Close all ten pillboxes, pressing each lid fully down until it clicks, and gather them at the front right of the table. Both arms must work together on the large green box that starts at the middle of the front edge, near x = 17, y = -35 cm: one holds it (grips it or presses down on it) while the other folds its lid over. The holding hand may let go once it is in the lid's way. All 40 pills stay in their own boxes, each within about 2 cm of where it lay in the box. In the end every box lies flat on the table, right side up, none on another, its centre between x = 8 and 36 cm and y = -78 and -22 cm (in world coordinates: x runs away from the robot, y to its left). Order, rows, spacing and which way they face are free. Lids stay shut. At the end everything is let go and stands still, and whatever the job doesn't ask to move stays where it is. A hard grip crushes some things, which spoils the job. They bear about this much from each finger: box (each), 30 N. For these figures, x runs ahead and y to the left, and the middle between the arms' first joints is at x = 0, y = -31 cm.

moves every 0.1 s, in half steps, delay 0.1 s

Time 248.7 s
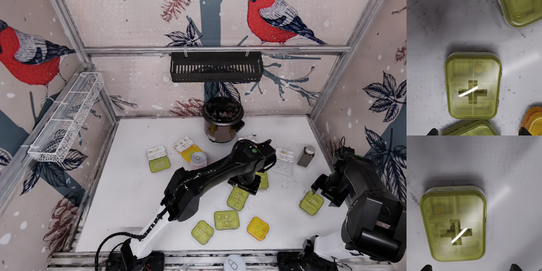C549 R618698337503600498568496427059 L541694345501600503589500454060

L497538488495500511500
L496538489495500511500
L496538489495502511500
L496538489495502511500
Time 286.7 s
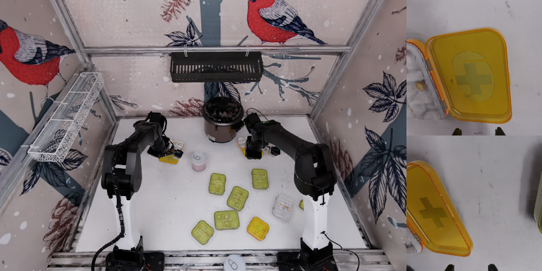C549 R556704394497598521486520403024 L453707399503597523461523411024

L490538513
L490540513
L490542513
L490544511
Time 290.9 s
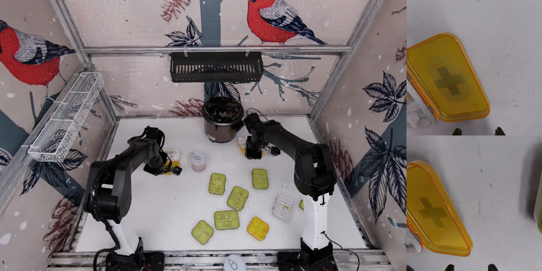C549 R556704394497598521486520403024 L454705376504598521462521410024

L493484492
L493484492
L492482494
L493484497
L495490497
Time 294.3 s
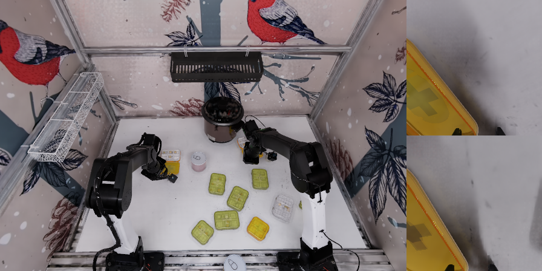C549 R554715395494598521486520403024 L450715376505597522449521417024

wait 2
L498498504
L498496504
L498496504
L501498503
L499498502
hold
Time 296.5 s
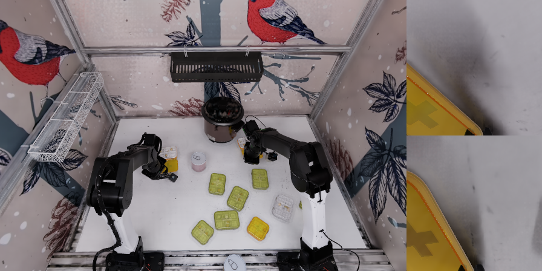C549 R555716395494598520486519403005 L450715378505597524449523417006

R524462472493470497500 L523460422485484500500
R538458467489460495500 L534456412480478500500
R532460475492468498500 L527462442487480500500
R536458475490464498500 L527470438482476500500
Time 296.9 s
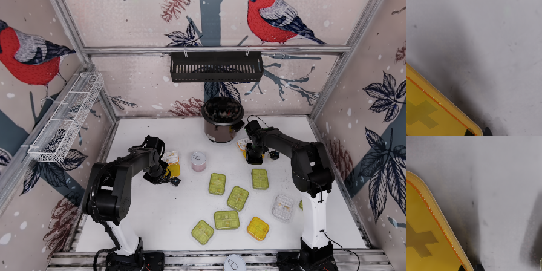C549 R559715392495599514500514401005 L456712368505599516453517413006

R540454477488460497500 L529472429478472501500
R531454481490466498500 L524472439482478500500
R539454483489464495500 L532466436480476500500
R546458482486460491500 L537464431477472498500
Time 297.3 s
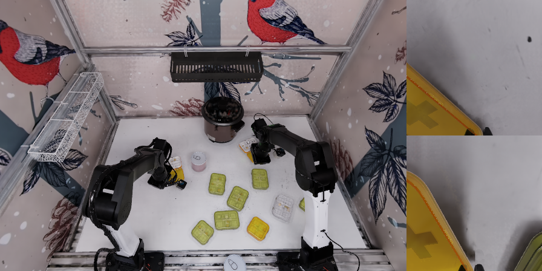C549 R565713390496600507515508401005 L460711359504600507461508408006

R535464486489468495500 L531468444481476498500
R546470486485466489500 L539462445478476494500
R554476483481462484500 L545456446476474491500
R562476485477458478500 L556450442473472487500
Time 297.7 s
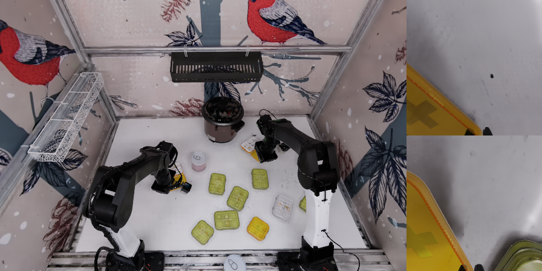C549 R571709389499600501531501405005 L465710351504600495470496405006

R571472485474456475500 L565452437467470485500
R575470482473456472500 L562454434465470486500
R576468480472456469500 L561456436461470484500
R574466479471456467500 L560460438458470485500
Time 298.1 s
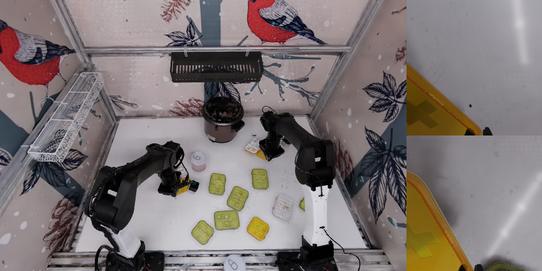C549 R581707390511599492548488413005 L474705344512598483480485403006

R573464481472458465500 L559462439457472484500
R570466482473458463500 L558464441457472484500
R571466480474460461500 L559462444457472482500
R569466484475460460500 L558460447457474480500
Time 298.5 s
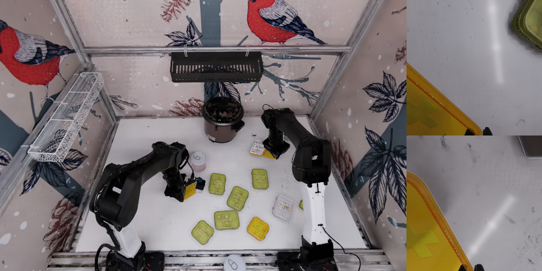C549 R589704390529595487561472426005 L482703337522592468489470405006

R567464485476462456500 L558460452457474478500
R563462488479462455500 L556460456458476476500
R558462485482462454500 L557460458458476476500
R554462483484464453500 L555458462458476476500
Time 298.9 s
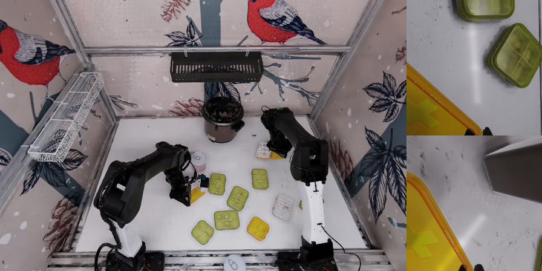C549 R598701390548587486565454440005 L489700332535583456495455411006

R547464480485464451500 L554458465459478474500
R539456483493464453500 L552458469460478472500
R535442487502462453500 L551460471460478472500
R531432486506464454500 L546462473460478472500
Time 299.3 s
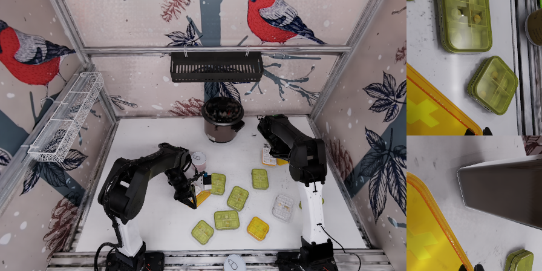C549 R604703384568572486562434458005 L496698329549570448497442418006

R528432487510464454500 L542464471460480472500
R524438482513466453500 L537468473460480472500
R522444477513468453500 L532470475462480473500
R515446476517470455500 L529470480464482474500
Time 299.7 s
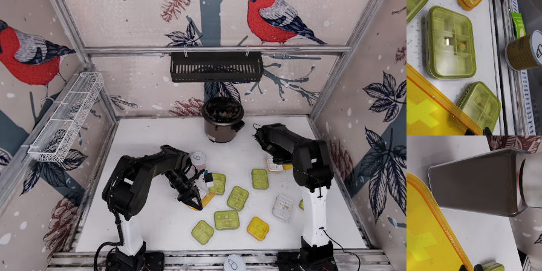C549 R607699378582557498553421469004 L501696326561555443495431428006

R512448475518470457500 L528470482466482473500
R509450471519472458500 L526472486468484470500
R506450468520474461500 L524474487470484470500
R505454465522474462500 L521474492470484470500
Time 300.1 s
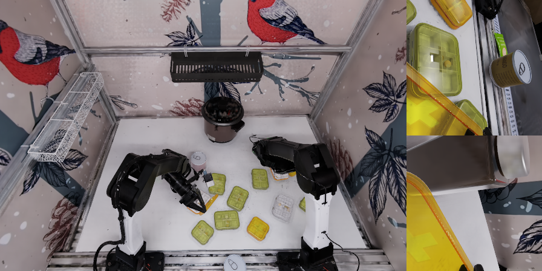C549 R609698371591540511541412475004 L505696324570540441491423437006

R504456462526476464500 L519472493472484471500
R502458477524482472500 L513472495478486476500
R499460484525486479500 L509474495481488480500
R498462486524490482500 L506474496483488483500
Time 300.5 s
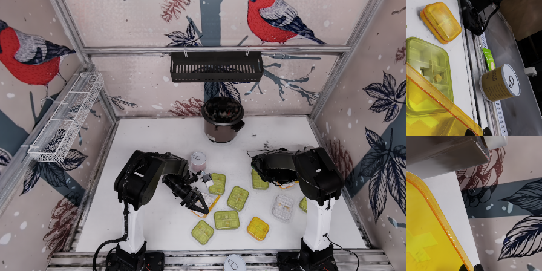C549 R610697365594526521531408476004 L507695323576527441485419443006

R499466478521490483500 L505478498482490487500
R499466478518490484500 L504480497483490490500
R501468483515492487500 L503480499486492493500
R500474491511494490500 L500484500487494494500
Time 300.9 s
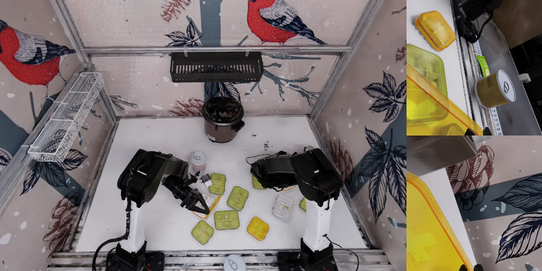C549 R610696361595520525527408472004 L507695323579521442482418445006

R498480495510496493500 L497490501488494497500
R498488495507496494500 L497496501489494499500
R496496494504496495500 L497498501491494500500
R496500494503496495500 L497498501491496500500
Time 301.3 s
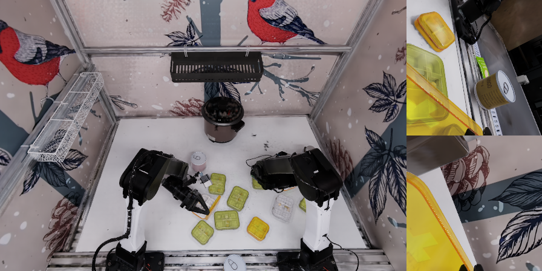C549 R610696361595519525526409468004 L507696322580519443481418446006

R497498496501496494500 L497496501491496500500
R497492496503496495500 L498494504491496500500
R499488497503496495500 L497492501491496500500
R499486497503496495500 L497492501490496502500
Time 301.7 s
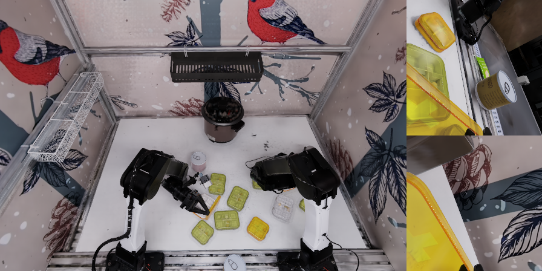C549 R610697361595518525526409468004 L507697323580518443480418446006

R499486497503494495500 L497490501490496502500
R499486497500496496500 L497490501490496502500
R499488497 L497492501492498503500
R499488502 L498494499492498503500
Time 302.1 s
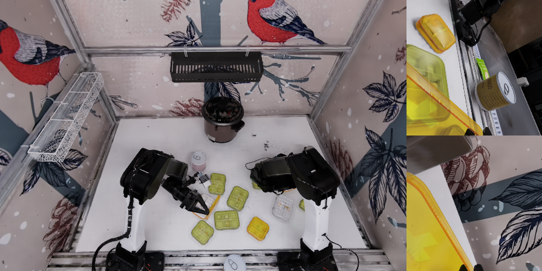C549 R610697360595516527524408469004 L507696323581517444481417447006

R499490502 L498494499
R499492502 L500496500
R499494502
R499494502
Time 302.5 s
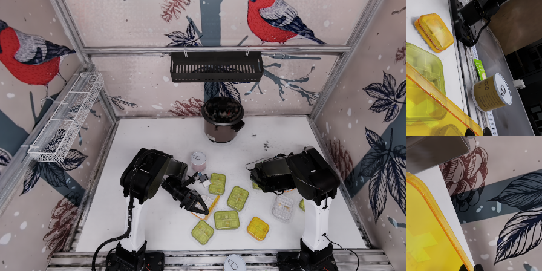C549 R610696360595516527524408469004 L507696323581516444482416449006

R498496504
R499500502
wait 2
R499504502
R499508502
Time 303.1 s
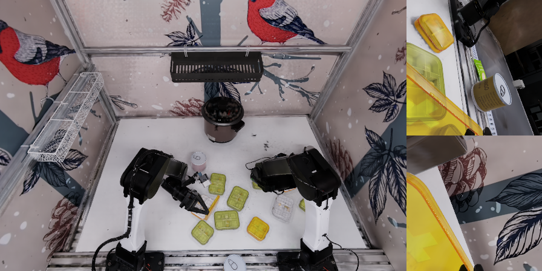C549 R610696360595516527524408469004 L507696323581516444482416449006

R499508502502500501528 L500500500502500501527
R499508502502500501528 L500500500503500499527
R499508502502500501517 L500500500503502499515
R499508502
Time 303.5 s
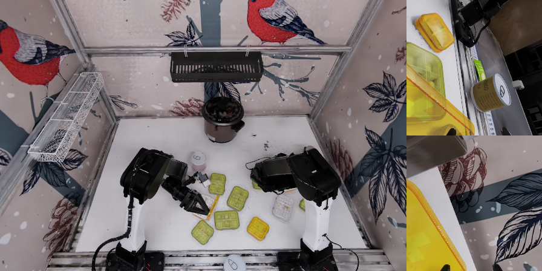C549 R610696360595516527524408468031 L507696323581517444483415450032

R499508502
R500506500
R500506500
R500506500
